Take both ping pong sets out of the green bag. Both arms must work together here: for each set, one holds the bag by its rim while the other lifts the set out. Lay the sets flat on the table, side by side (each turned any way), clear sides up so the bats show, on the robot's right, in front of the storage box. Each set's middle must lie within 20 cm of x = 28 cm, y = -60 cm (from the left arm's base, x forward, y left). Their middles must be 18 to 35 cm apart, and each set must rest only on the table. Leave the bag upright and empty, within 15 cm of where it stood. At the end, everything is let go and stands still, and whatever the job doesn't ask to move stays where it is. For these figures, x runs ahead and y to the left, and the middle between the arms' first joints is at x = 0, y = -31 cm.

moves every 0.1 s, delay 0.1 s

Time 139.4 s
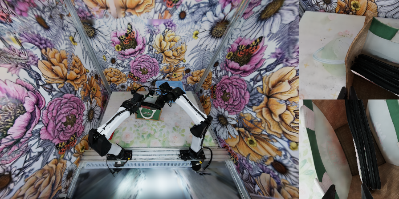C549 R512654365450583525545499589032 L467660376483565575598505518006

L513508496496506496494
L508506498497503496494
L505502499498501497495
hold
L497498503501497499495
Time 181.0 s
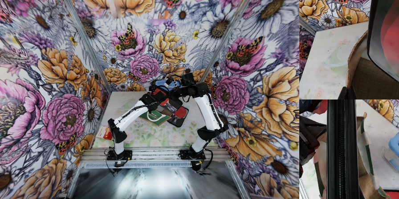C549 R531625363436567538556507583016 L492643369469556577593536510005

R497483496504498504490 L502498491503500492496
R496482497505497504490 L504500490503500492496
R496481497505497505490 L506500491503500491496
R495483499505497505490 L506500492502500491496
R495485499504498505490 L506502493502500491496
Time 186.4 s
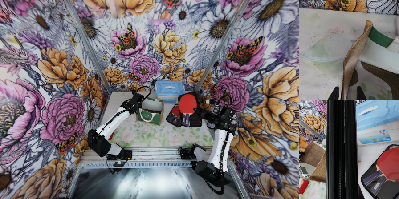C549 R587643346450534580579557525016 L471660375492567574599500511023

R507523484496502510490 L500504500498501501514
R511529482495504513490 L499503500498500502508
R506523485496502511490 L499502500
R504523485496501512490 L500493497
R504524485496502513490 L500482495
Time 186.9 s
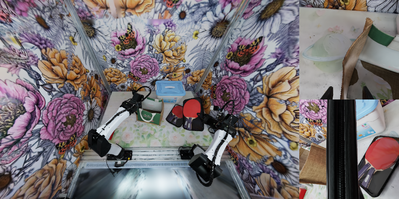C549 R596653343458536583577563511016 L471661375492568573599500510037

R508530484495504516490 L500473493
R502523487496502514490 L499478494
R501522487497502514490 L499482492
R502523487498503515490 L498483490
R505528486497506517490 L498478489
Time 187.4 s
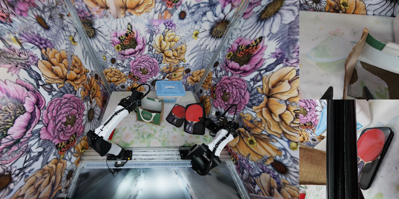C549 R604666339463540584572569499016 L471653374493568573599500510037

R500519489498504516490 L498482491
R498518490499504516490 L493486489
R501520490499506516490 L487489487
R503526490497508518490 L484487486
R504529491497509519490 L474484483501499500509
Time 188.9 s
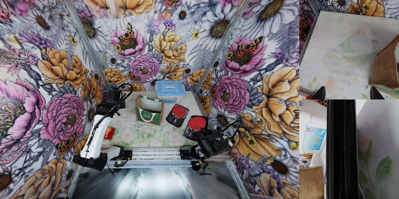C549 R618699332478545587548582470016 L442639359489567573599500515056

R487509498501500509518 L505505497498504500500
R488509497501499508518 L504505498499503500500
R492515494499499504525 L503504498
R495521492497499503511 L503504498
R498524489494499499511 L502501499
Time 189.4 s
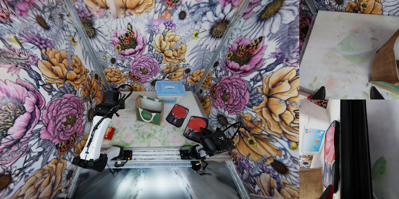C549 R619703332479544587547583470040 L443640358491568573599500512056

R501526487491498496505
R505520484490498494500 L501498499
R504514483490498495500
R504508484491498497500
R498503488493497500500
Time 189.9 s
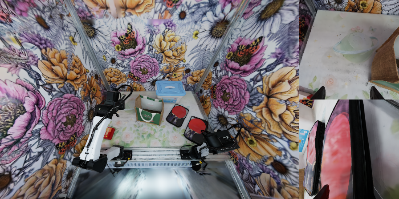C549 R625710328487553584557573463047 L443640357492568573599500511056

R495502490495497504500
R491502490495497507500
R490503489495498508500
R489503489495498508500
R488503490495498509500
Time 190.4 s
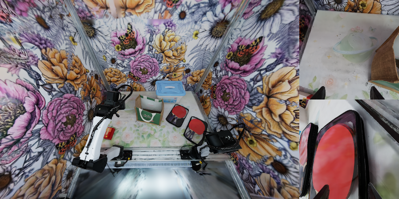C549 R631709326491556583563567461047 L443640357492568573599500511056

R488503490495498510500
R487503491495498510500
R485503493496498511500
R482503494496498511500
R481503495496498512500
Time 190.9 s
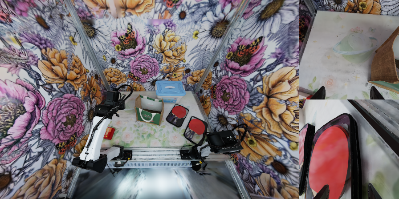C549 R633709324492557582565565460047 L443640357492568573599500511056

R481503495496498511500
R482503495497498511500
R483502496497499511500
R484501497498499510500
R486499498499499508500
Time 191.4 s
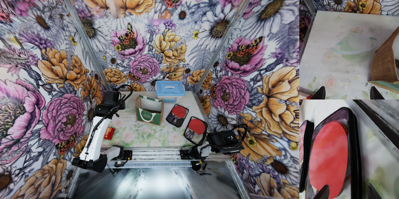C549 R631710323489559580563566460047 L443640357492568573599500511056

R489499499499500507500
R492499500500500505500
R496499500500500503500
R498500500
hold
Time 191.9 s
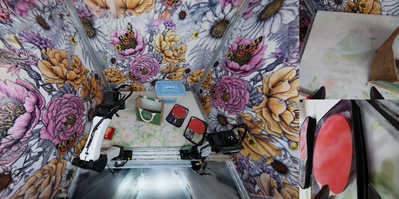C549 R628710323485559580559570459047 L443640357492568573599500511056

hold
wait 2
R501484501
R501469501
R500455501
R496449502499500498500
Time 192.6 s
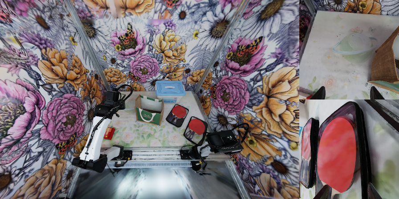C549 R630705323486559580560569459047 L443640357492568573599500511056

R489449504497498497500
R486450506495498495500
R484449509494496493500
R484449509492497491500
R488467506494499496500
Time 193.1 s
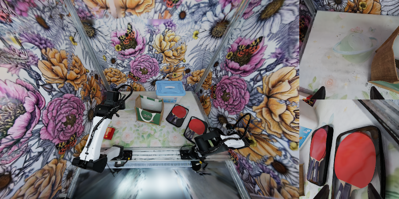C549 R629684325492562578571558461047 L443640357492568573599500511056

R492486502495501500500
R495501498496503504500
R497504499497502503500
R498502500
R499501501
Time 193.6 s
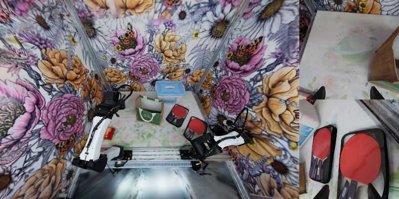C549 R627678326493566575573555459047 L443640357492568573599500511056

hold
hold
hold
hold
hold
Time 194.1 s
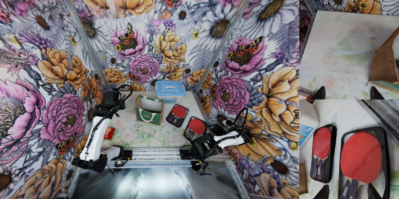C549 R626678326492567574572555457047 L443640357492568573599500511056

hold
hold
hold
hold
hold
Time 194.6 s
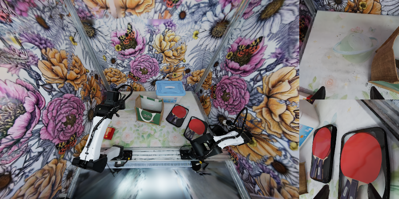C549 R626678326493567574572555458047 L443640357492568573599500511056

hold
hold
hold
hold
hold
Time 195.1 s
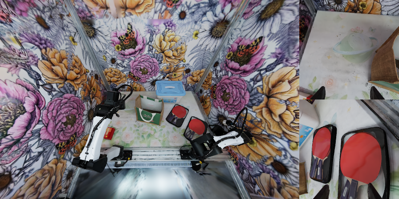C549 R626678326493567574572555458047 L443640357492568573599500511056

done
